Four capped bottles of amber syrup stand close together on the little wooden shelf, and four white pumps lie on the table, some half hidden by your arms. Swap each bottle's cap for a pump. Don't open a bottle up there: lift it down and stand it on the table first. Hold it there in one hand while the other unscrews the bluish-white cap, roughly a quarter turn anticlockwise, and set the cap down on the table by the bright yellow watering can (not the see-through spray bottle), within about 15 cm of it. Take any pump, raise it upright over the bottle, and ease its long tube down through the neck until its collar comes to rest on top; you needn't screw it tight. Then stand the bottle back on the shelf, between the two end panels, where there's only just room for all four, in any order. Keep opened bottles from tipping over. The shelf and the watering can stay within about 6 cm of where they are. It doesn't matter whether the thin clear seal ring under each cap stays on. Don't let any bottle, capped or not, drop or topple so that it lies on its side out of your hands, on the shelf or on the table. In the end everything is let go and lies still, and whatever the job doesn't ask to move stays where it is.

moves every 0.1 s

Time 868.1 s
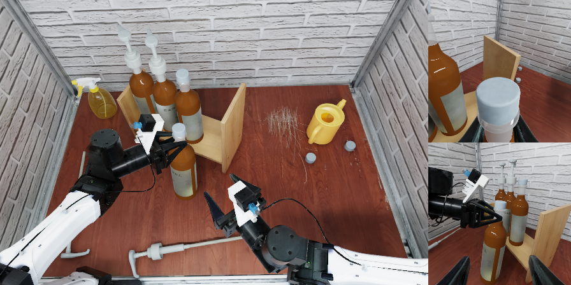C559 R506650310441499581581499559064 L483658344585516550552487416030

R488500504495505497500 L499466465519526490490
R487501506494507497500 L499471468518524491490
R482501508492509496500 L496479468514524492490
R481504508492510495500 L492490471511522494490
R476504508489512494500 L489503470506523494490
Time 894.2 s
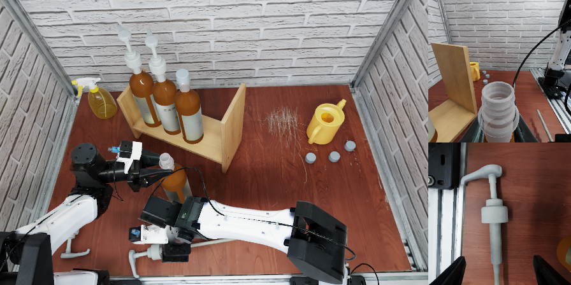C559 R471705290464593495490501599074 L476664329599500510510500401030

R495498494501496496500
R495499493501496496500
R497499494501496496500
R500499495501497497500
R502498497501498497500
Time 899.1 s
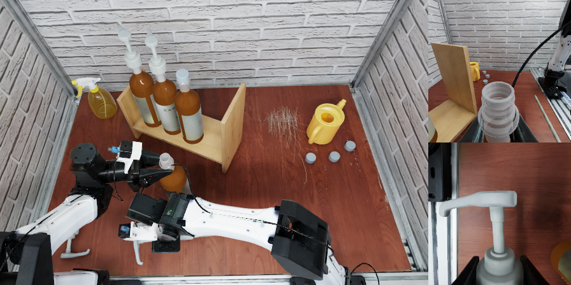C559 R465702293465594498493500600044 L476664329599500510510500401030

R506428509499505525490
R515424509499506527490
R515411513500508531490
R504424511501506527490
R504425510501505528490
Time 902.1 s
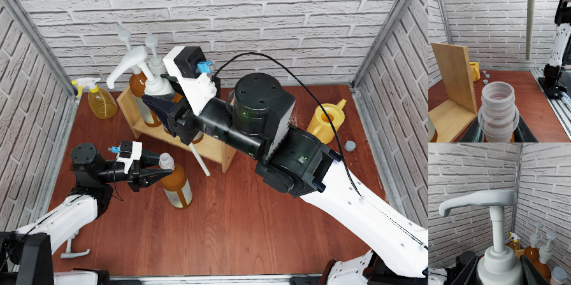C559 R479591329414497552552499586044 L476664329599500510510500401030

R492451504514506521490
R500449500513504521490
R504450497513503519490
R505455496512503517490
R507461495510502514490
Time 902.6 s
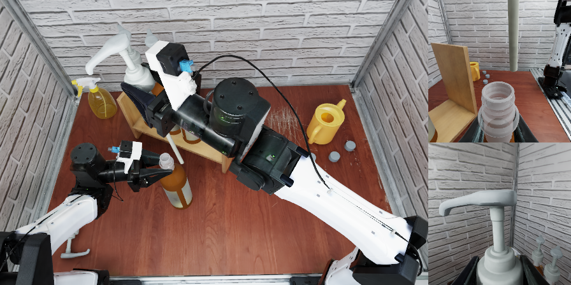C559 R473587332417483554554499584044 L476664329599500510510500401030

R507464495509502512490
R507466495508502512490
R506467495508502512490
R505468494508501511490
R506468494508501511490
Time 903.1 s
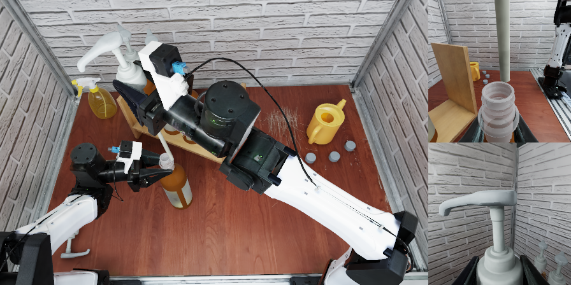C559 R470586333418479554555500584044 L476664329599500510510500401030

R509467493508501510490
R511466492508501510490
R512465491508501510490
R512465491507501510490
R512465491507500510490
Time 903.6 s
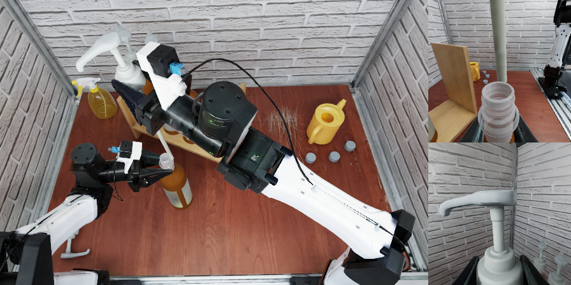C559 R469587333419479554556499583044 L476664329599500510510500401030

R512465491507500510490
R512468491507500510490
R510476493505500507490
R507487496503500504490
R506493498
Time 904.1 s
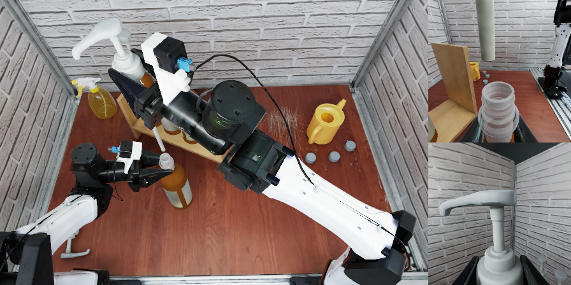C559 R471579331421468553556499583044 L476664329599500510510500401030

R505496498
R504498498
R504498498
R503498499
R503500499
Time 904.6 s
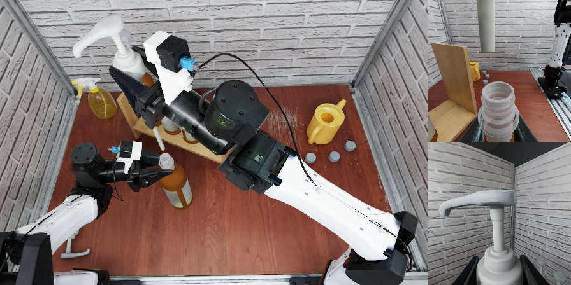C559 R472578331421467552556499583044 L476664329599500510510500401030

R501502500
R499503501
R498505502
R498505502
R498505502
R498505502
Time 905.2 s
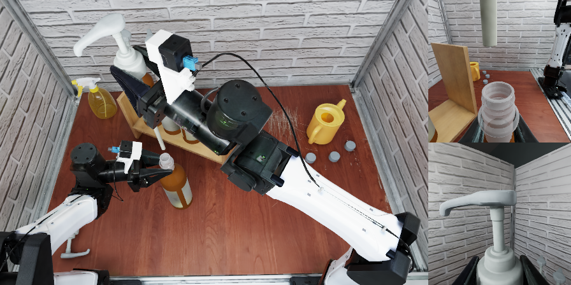C559 R472577330421467552556500583044 L476664329599500510510500401030

R498504502
R498504502
R498503502
R498503501
R498503501
R498507501
R499510502498500500490
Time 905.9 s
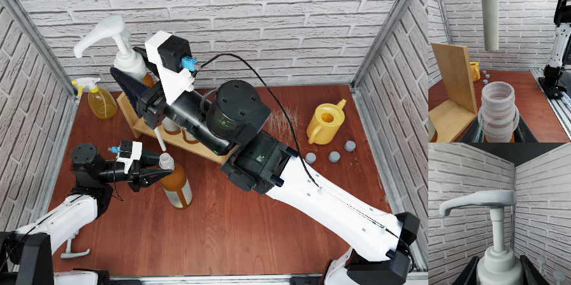C559 R472579331421469553556499583044 L476664329599500510510500401030

R499514501
R502511499
R505506497500500504490
R508501496501500505490
R507504496501499505490
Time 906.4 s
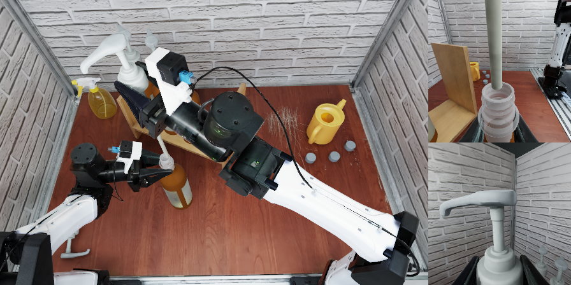C559 R471586331420471553555500583044 L476664329599500510510500401030

R505509498501499503490
R503522498500497503490
R503529497501494503490
R505518496501495504490
R506515496502494506490
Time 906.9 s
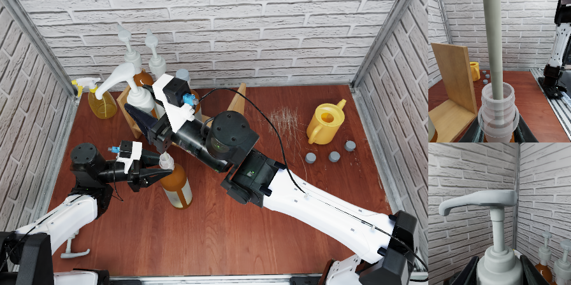C559 R470601332418475551553500585044 L476664329599500510510500401030

R507514494503493507490
R507516494503492507490
R505520494503492506490
R505519493503491507490
R505518493503491507490
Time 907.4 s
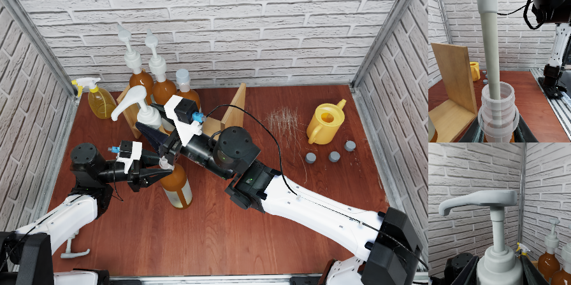C559 R471615332414475545546501589044 L476664329599500510510500401030

R504514493503492507490
R504509493503493507490
R502509494503494506490
R501510496502495505490
R500510499501496504490
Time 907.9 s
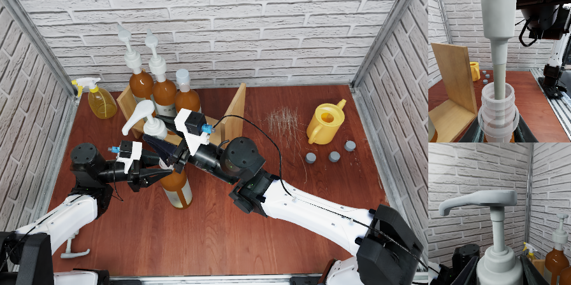C559 R473621329412471538539501592044 L476664329599500510510500401030

R499510500501496503490
R498511501500497503490
R498512501500497502490
R498513501499497502490
R498513501499497501490
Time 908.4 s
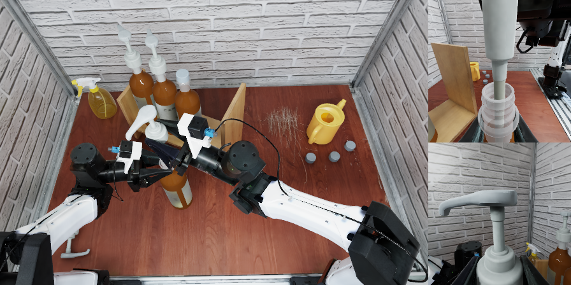C559 R473624329411469535536500593044 L476664329599500510510500401030

R498511502
R498508502
R498506502
R499506502
R498506502
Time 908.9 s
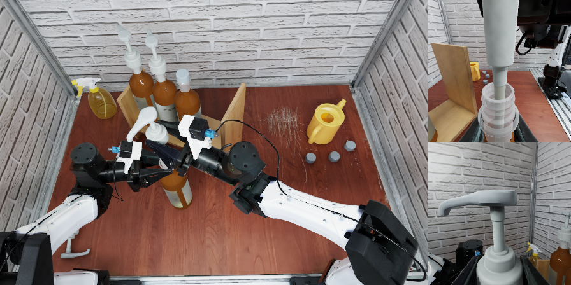C559 R473625329411469533535500594044 L476664329599500510510500401030

R498507502
R498506502
R499504502
hold
hold
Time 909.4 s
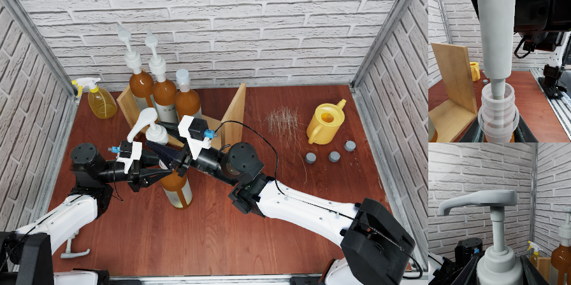C559 R472627330411469533535502594044 L476664329599500510510500401030

hold
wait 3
R500503500
R500506500
R500510500
R500513500500500498490
